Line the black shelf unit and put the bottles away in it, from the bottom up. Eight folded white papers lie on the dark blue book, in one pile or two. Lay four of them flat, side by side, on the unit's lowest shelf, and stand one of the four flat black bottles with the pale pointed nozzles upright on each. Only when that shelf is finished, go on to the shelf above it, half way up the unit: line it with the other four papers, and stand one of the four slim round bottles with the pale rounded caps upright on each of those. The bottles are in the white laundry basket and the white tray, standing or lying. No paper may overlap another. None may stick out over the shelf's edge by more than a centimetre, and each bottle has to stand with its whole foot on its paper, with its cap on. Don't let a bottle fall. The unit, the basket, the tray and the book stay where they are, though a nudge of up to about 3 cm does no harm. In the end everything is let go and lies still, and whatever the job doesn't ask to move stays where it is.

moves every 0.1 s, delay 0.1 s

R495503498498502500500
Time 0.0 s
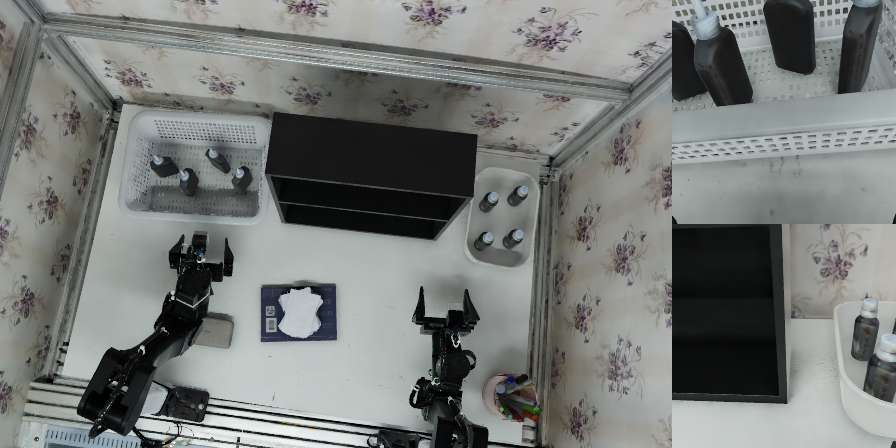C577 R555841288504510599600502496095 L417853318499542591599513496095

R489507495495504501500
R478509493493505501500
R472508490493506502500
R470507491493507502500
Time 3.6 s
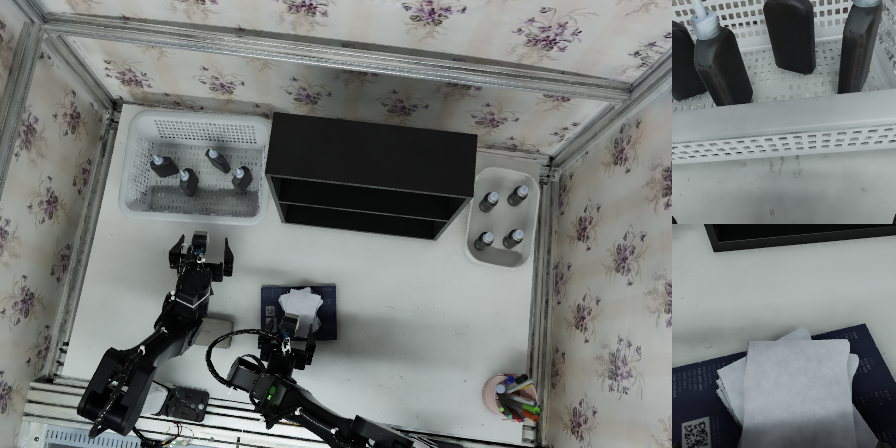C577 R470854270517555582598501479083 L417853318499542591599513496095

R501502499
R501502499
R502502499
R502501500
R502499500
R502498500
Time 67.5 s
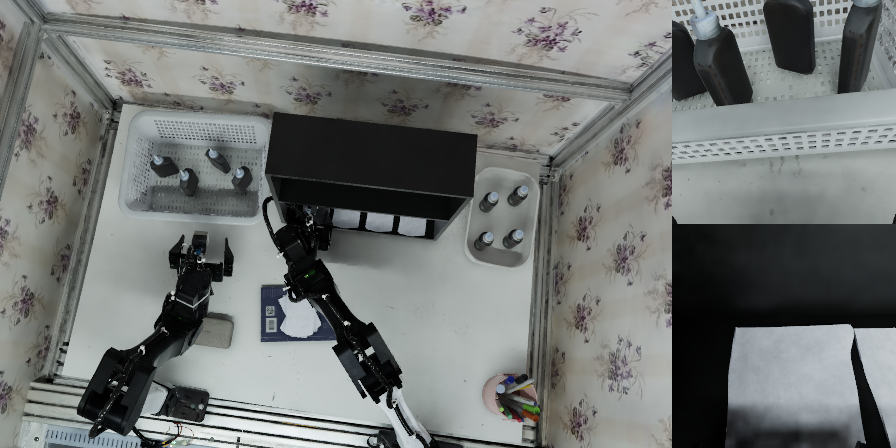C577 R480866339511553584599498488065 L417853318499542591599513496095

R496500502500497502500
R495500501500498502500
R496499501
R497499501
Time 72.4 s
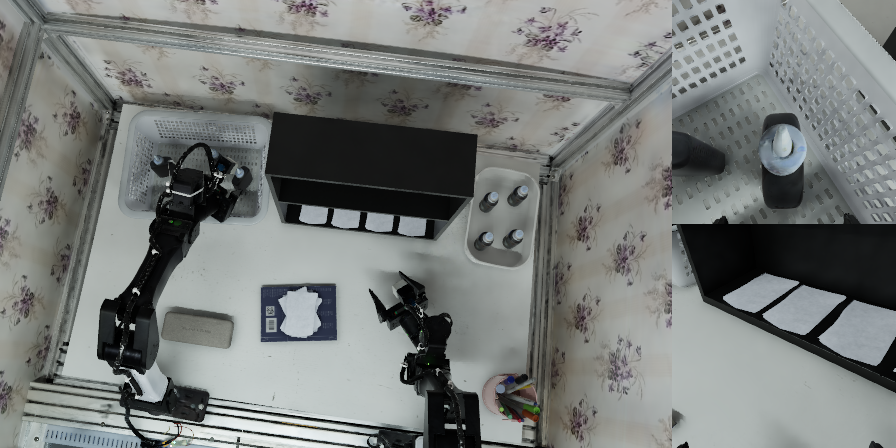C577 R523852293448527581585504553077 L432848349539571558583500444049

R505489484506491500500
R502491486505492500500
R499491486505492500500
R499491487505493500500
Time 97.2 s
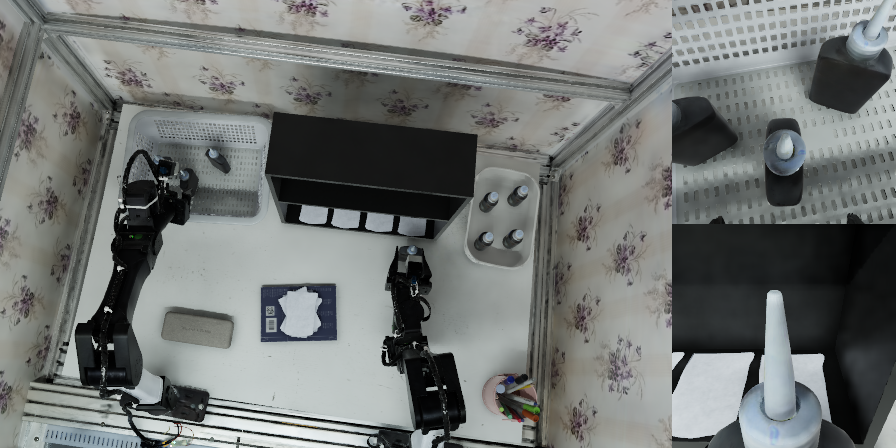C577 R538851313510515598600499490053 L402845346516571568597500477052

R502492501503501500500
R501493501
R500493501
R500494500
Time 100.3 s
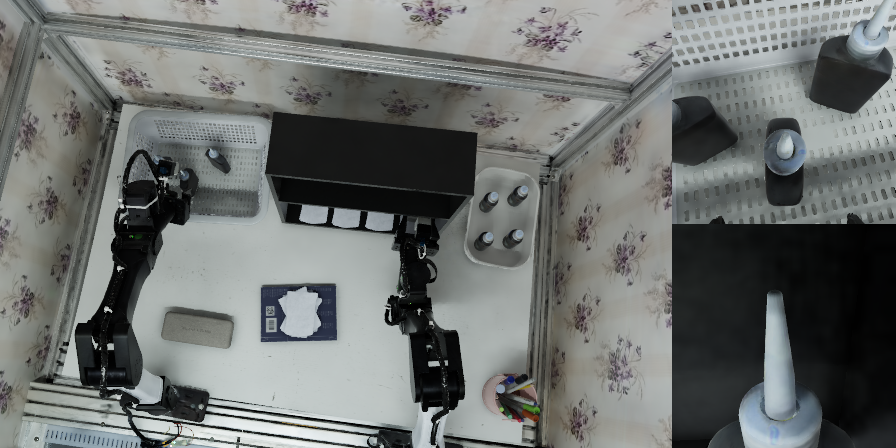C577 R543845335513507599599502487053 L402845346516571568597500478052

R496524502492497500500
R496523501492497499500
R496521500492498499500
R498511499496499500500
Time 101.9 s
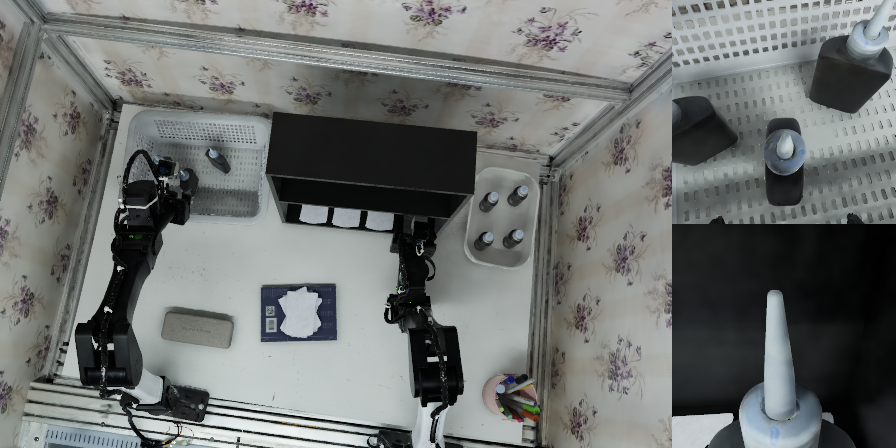C577 R542853336511515598599501489053 L402845346516571568597500478052

R500498499
R500504499500500499500
R500508498
R500510498497500499500
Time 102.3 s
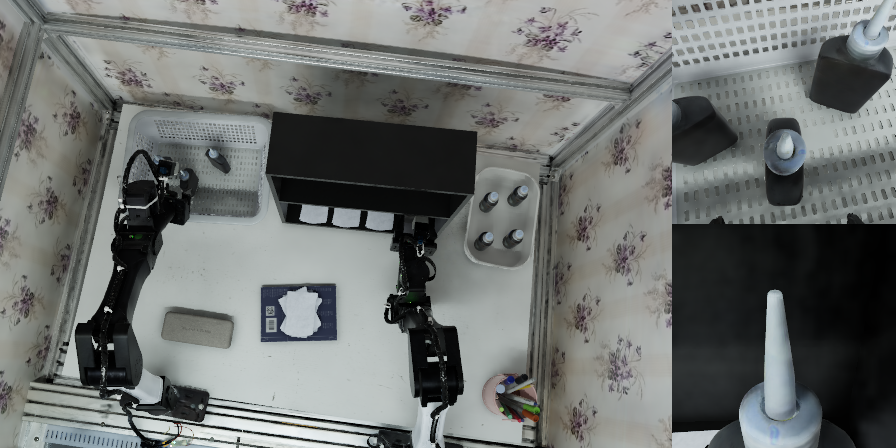C577 R542850336511510599599501489053 L402845346516571568597500478052

R500510498497500499524
R500510498497501499524
R501512498496501499515
R501515498495501499500
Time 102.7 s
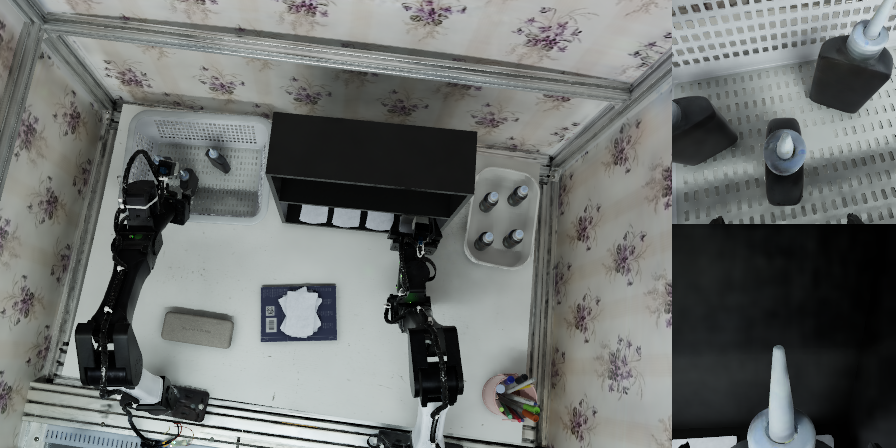C577 R542848336511508599599502489076 L402845346516571568597500478052

R502516498495501499500
R501515498495501500500
R501515498495500500500
R501515498495500500500
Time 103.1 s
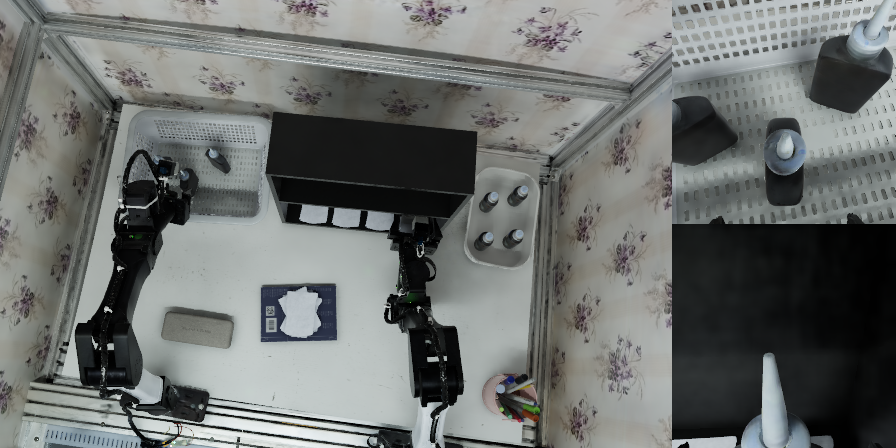C577 R542849336511508599599501489076 L402845346516571568597500478052

R499507492497500500500 L502502503497500500500
R496499486500500500500 L503505506495499500500
R494492480 L506509515497500500500
R493478479506500501500 L508509523502500500500
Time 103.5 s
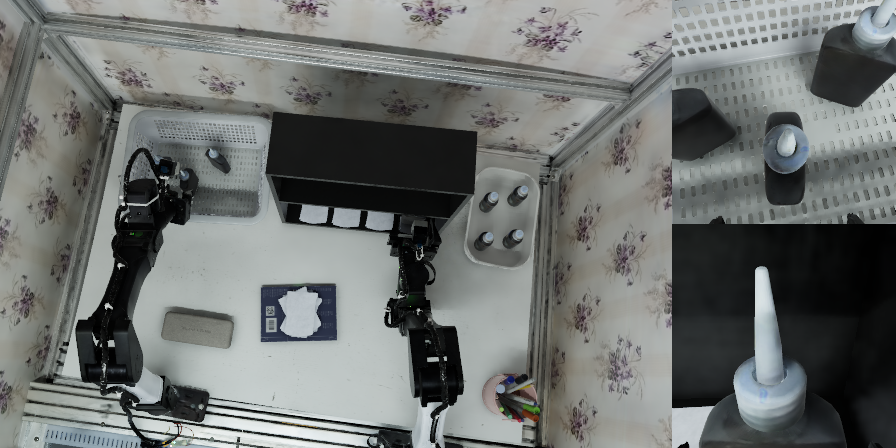C577 R542855333511515598599500489076 L401848346516574566598499478052

R491465477509500501500 L509512523503501500500
R490458475511499501500 L508514522503501500500
R485461472510495501500 L509511520503501500500
R480466470508490501500 L509512517
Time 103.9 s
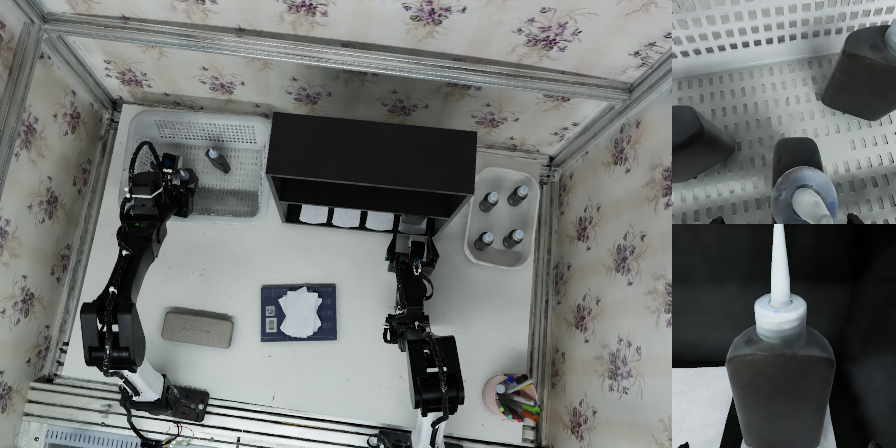C577 R540854323510517598600499490076 L402854352515574565598498479052

R473471471507486501500 L508504513
R467473472507483500500 L507499509
R462475475507481500500 L506497507
R460477475506480500500 L506496505
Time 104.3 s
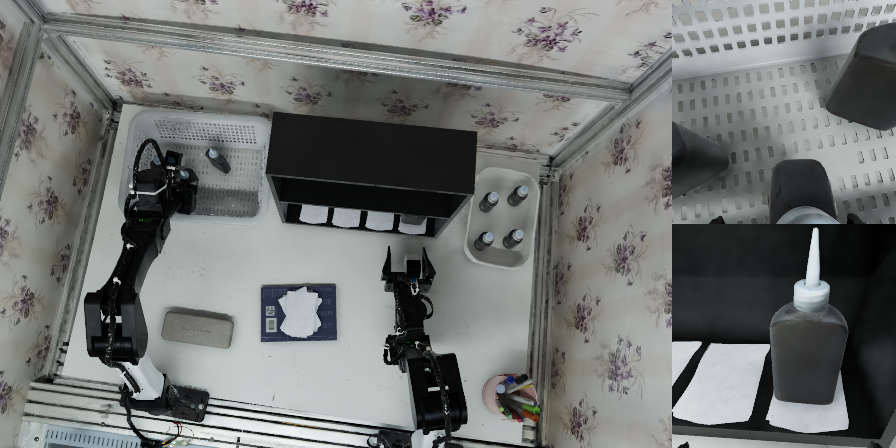C577 R535852312500518598600499500076 L402857354515574565598498479052

R460477475506480501500 L506496505
R460477474506481501500 L506496505
R460478474506481501500 L506496505
R460480474506481501500 L504495505
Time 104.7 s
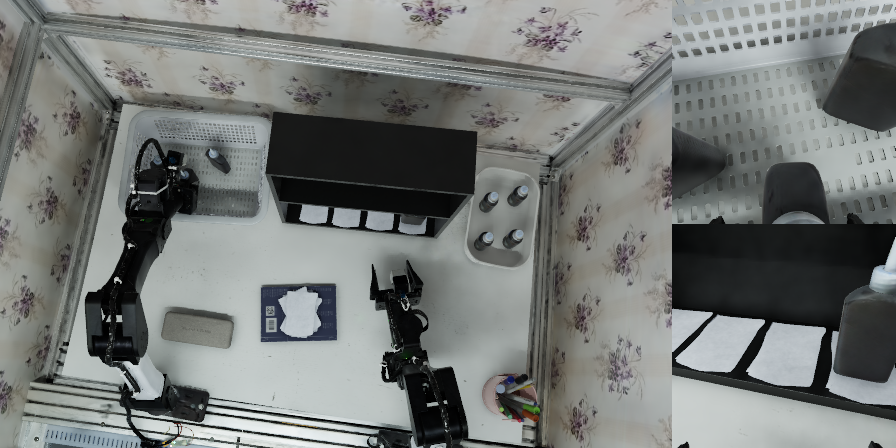C577 R525852303483520597598499517076 L403857354515574565598499478052

R462483475505481501500 L501495504
R464486478504483501500 L499496503
R473485485504487501500 L499498501
R476486488504489501500 L499498501
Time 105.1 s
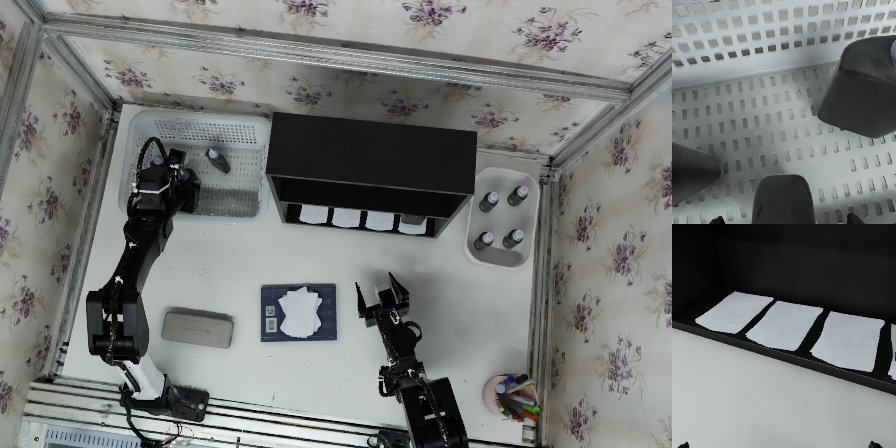C577 R515852295468521592594500533076 L404856355516574566598499478052

R479487489504490501500
R480489488503490501500
R481489489503491501500
R485487492503493501500
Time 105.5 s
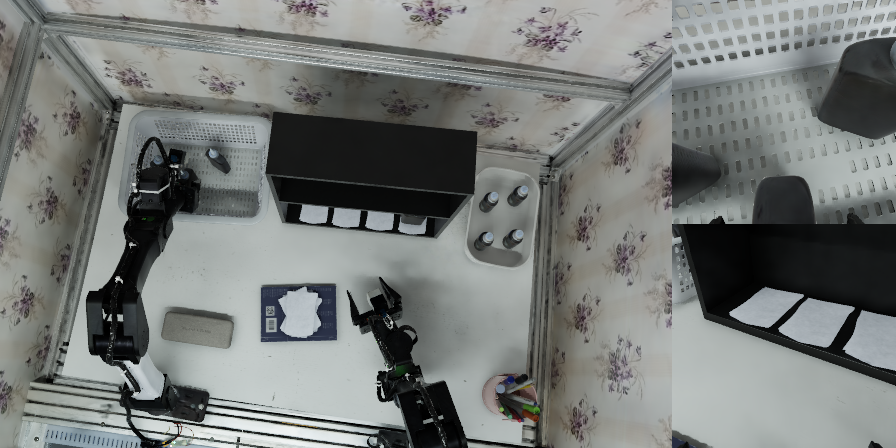C577 R511852291461522590592500540076 L404856355516573566598499478052

R487487493503494501500
R488489493503494501500
R487490492503494501500
R486491491503493501500
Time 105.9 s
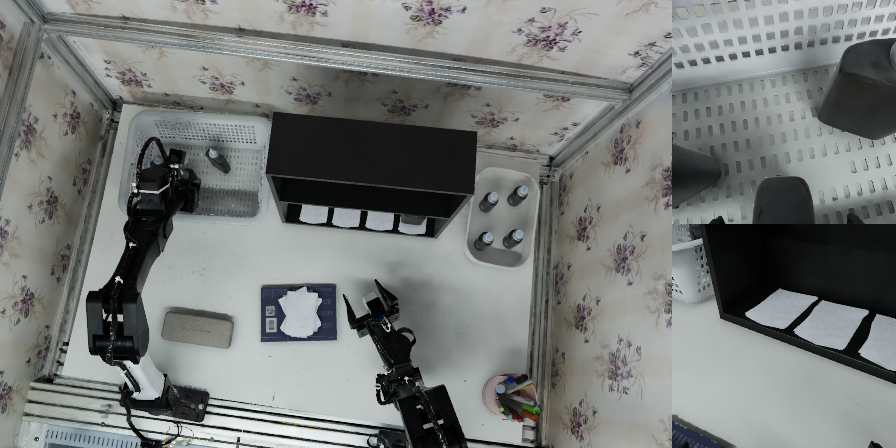C577 R508851289457522588590500544076 L404856355516573566598499478052

R487489492503494501500
R490487495504495501500
R492486497504496502500
R493488498503496501500
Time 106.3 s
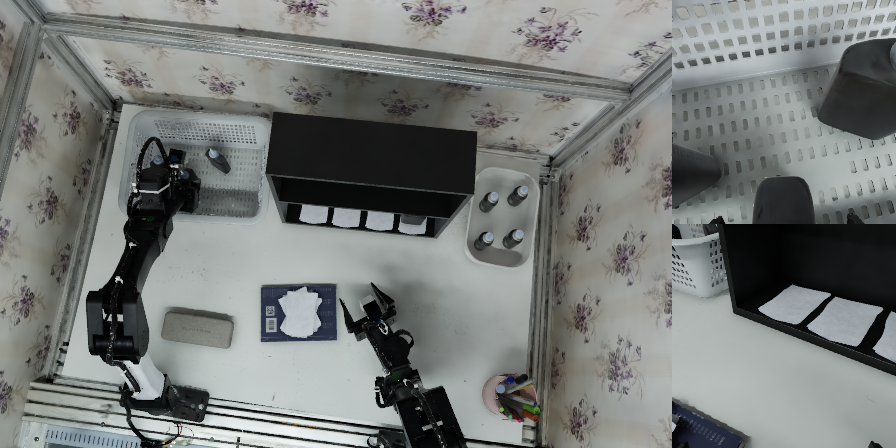C577 R506852287455522586589500547076 L404856355516573566598499478052

R494489498503497501500
R494489499503497501500
R494489499503497502500
R495490499503498501500
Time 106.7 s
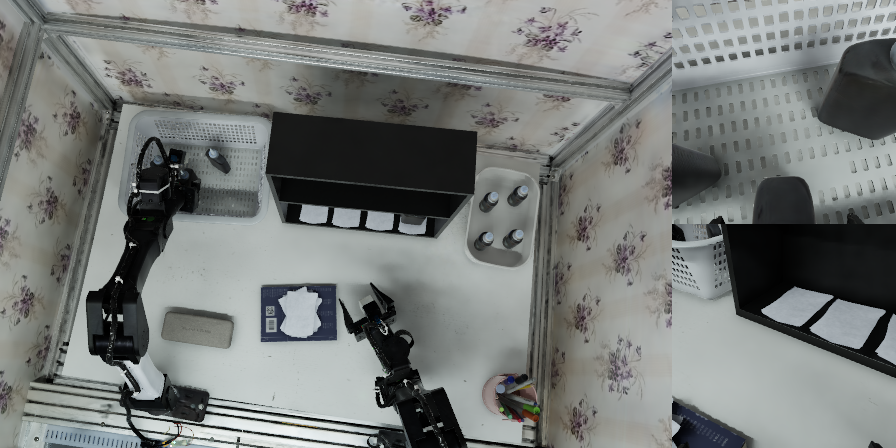C577 R506851287454522586588500547076 L404856355516573566598499478052

R496493499
R498496500
hold
hold
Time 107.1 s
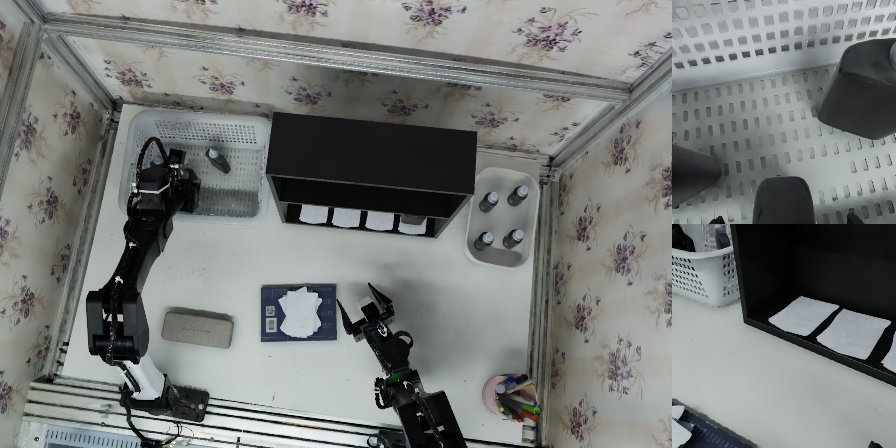C577 R505849287452520585587499549076 L404856355516573566598499478052

hold
L500500500500500500495
L500500500500500500495
L500500500500500500491
L500500500500500500491
L500500500500500500491
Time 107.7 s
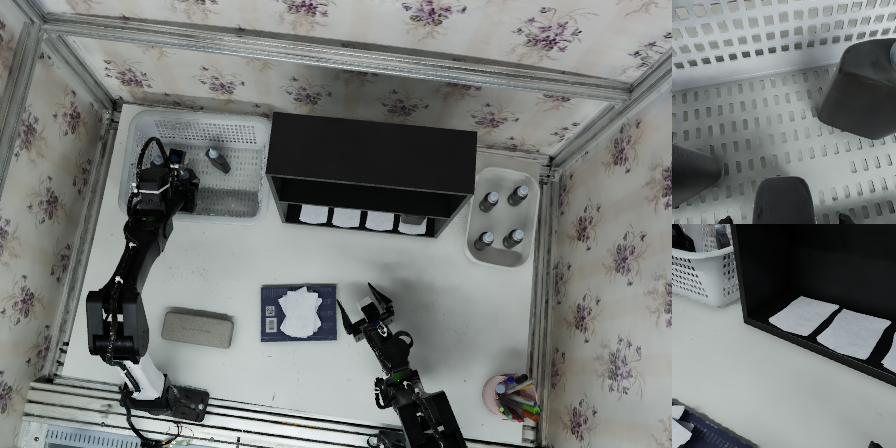C577 R505849287452520585587499549076 L404856355516573566598499478043

L500500500500500500491
L500499500500500500491
L500500500500500500491
L500500500500500500491
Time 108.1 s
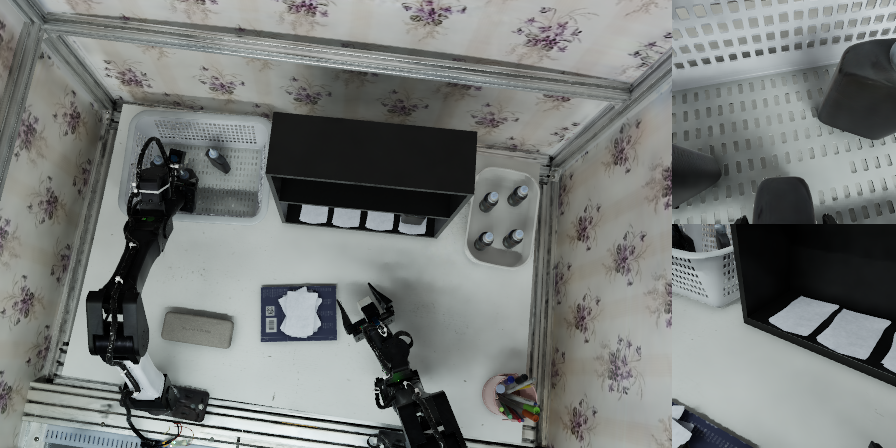C577 R505849287452519585587499549076 L404856355516573566598499478029

L500500500500500500491
L501500500500500500491
L501500499500500500491
L500500499500500500495
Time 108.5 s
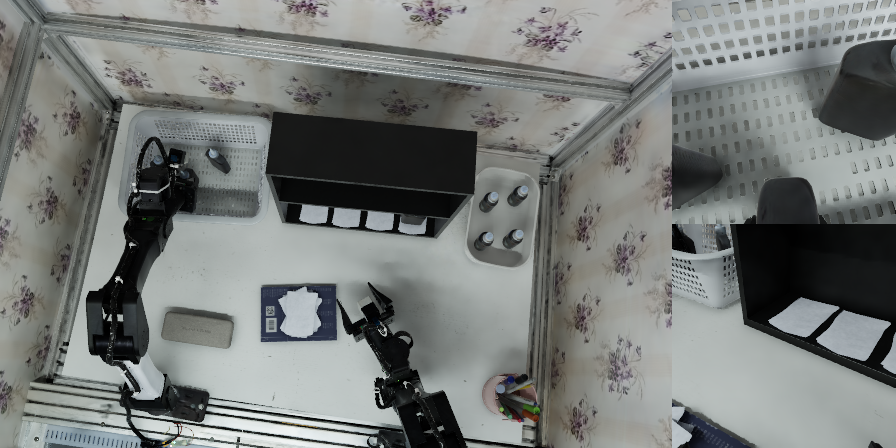C577 R505849287452519586587499549076 L404856355515573566598499478022

L500500500500500500495
L500492496499500500495
L500483493497500500506
L500469492
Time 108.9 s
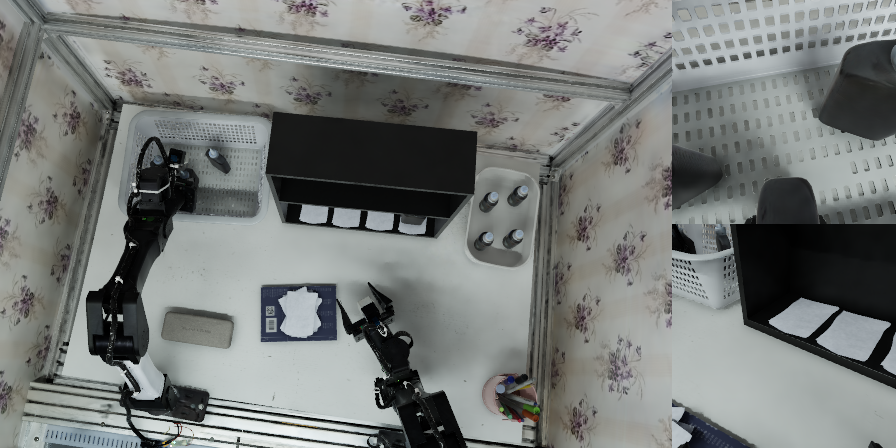C577 R505849287452519586587499549076 L404856355515574566598499478022

L500455493499500500500
L505444492504504500500
L509439491507507500500
L515443487508509501500
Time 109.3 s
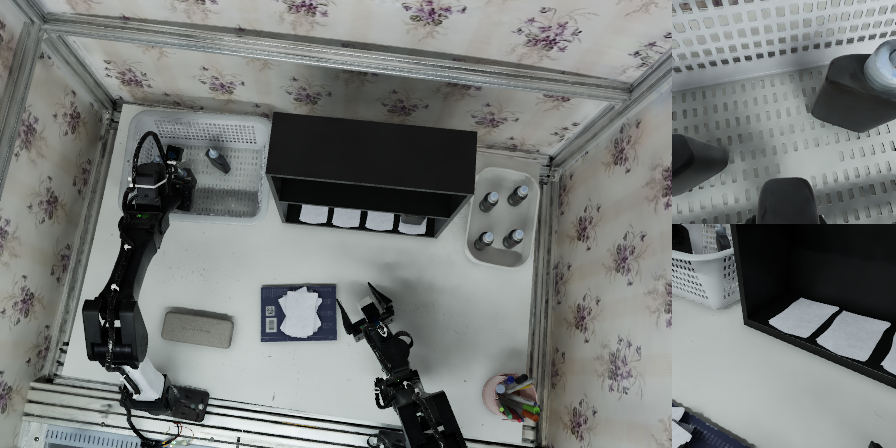C577 R505849287452519586587499549076 L404848353516576563597499477022

L520448485507511501500
L525452483507511500500
L527454482507511500500
L528456480507511500500
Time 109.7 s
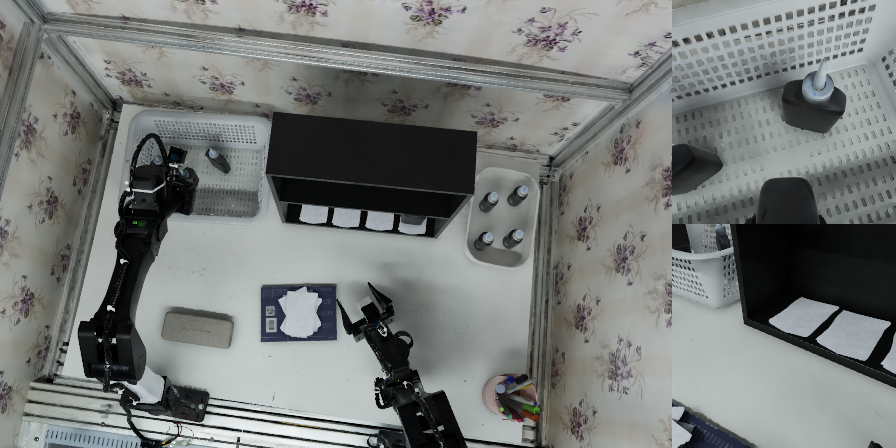C577 R505849287452519586587499549076 L409836349520573565595502469022

L529458479507511500500
L530464476506511499500
L530471474505511499500
L531476471504510499500
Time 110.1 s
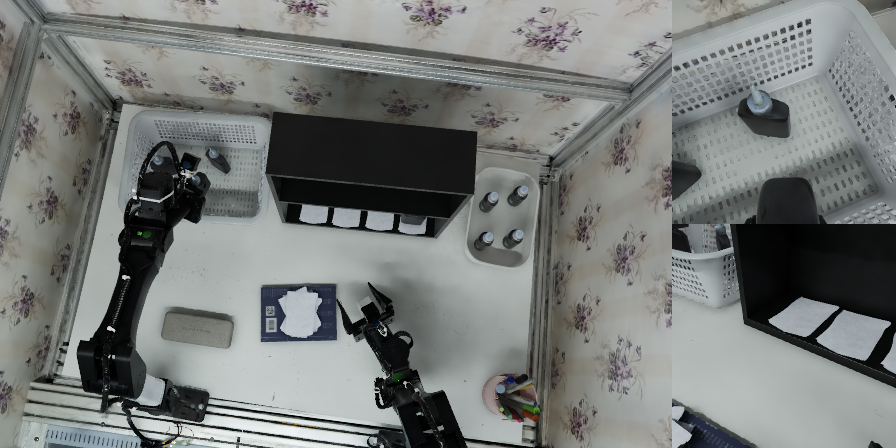C577 R505849287452519586587499549076 L418826343526570566591505459022

L531482468502510499500
L529487466501510499500
L528489466501509499500
L526491465501509499500
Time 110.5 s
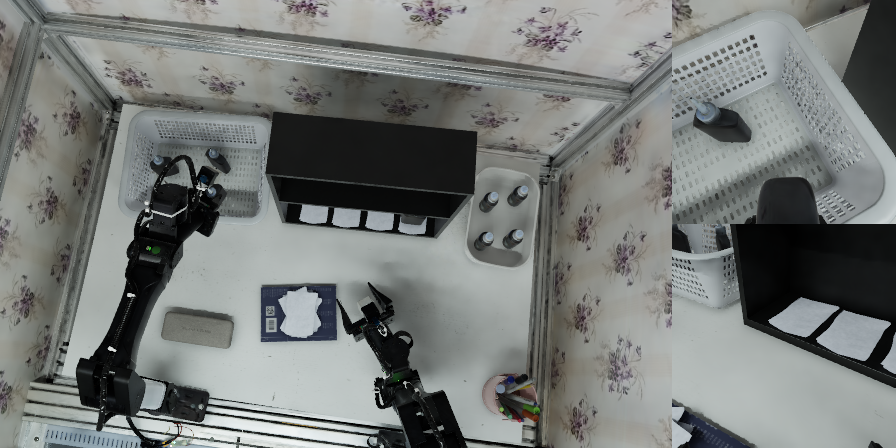C577 R505849287452519586587499549076 L428821335533569564587505450022

L527493465501508499500
L527495466501508499500
L527497468501507499500
L527499472502507499500
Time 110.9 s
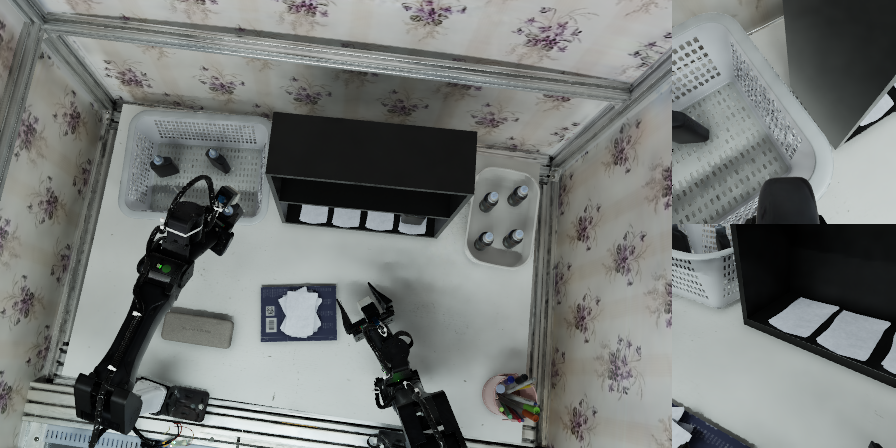C577 R505849287452519586587499549076 L438820325540569560580506441022

L528500475502506498500
L530501480503506497500
L532500485505506496500
L532505489504505496500
